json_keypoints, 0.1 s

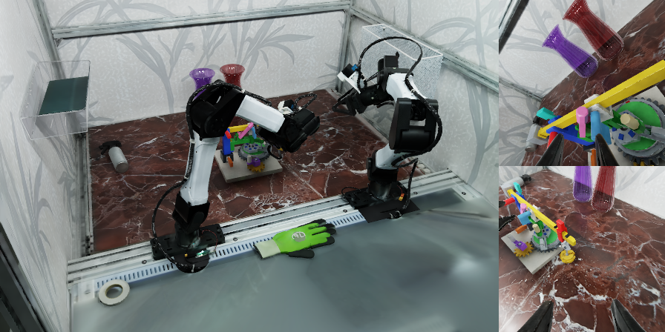R 235 -267 221, 64 58 -50, 67 -74 0, 52. L 266 -3 171, 96 19 -22, -2 -70 -71, 29. Camera -805 397 861, 76 -26 -60, -32 -95 0
{"right": {"points": [158.0, -336.2, 281.0, 210.6, -240.0, 220.5, 258.9, -293.0, 220.6]}, "left": {"points": [151.7, -26.4, 197.8, 265.9, -20.7, 153.8, 267.1, 13.9, 188.8]}}

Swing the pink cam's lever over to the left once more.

{"right": {"points": [157.8, -336.1, 280.8, 210.3, -239.7, 220.3, 258.9, -293.1, 220.4]}, "left": {"points": [152.8, -25.9, 198.1, 266.8, -20.8, 153.5, 268.1, 14.4, 188.6]}}
